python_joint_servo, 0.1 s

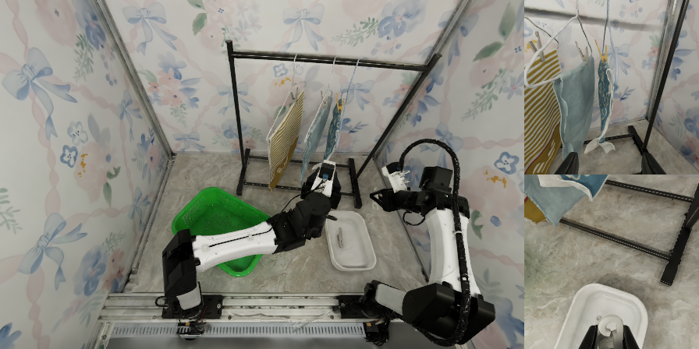R joints -23 69 73 -61 -34 -26, 300 -328 263, 62 34 -71, 31 -94 -18, 15. L joints -71 97 85 15 -48 -1, 282 -119 402, 92 -39 3, -39 -92 6, 43. Camera -119 76 893, 63 -1 -78, 0 -100 1
right.servo_j([-0.396, 1.209, 1.270, -1.062, -0.585, -0.462])
right.gripper.move(0.015)
left.servo_j([-1.237, 1.694, 1.489, 0.269, -0.843, -0.011])
left.gripper.move(0.043)

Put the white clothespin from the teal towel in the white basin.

right.servo_j([-0.298, 1.100, 1.130, -1.049, -0.405, -0.333])
right.gripper.move(0.000)
left.servo_j([-1.287, 1.594, 1.363, 0.314, -0.910, 0.006])
left.gripper.move(0.044)
